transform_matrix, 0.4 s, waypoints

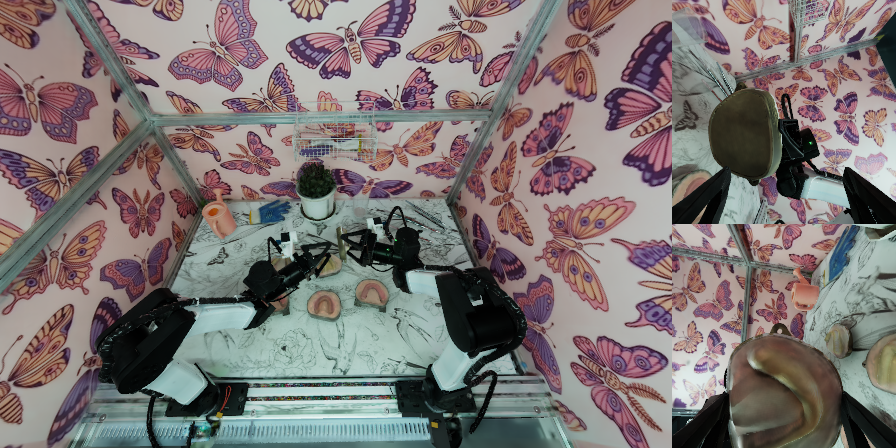R 375 -79 186, 34 94 -5, 12 -10 -99, 89. L 322 -19 227, 56 -82 12, -26 -4 96, 95. Camera -49 -48 798, 64 0 -77, -1 -100 -1
right matrix: 0.933 0.118 0.340 0.375 -0.330 -0.096 0.939 -0.079 0.144 -0.988 -0.051 0.186; gripper: 0.089
left matrix: 0.786 -0.261 0.561 0.322 0.572 -0.041 -0.819 -0.019 0.237 0.965 0.117 0.227; gripper: 0.095

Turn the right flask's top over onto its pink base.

right matrix: 0.898 0.181 0.402 0.372 -0.406 -0.019 0.914 -0.076 0.173 -0.983 0.056 0.220; gripper: 0.060
left matrix: 0.794 -0.255 0.552 0.318 0.571 -0.002 -0.821 -0.033 0.210 0.967 0.144 0.234
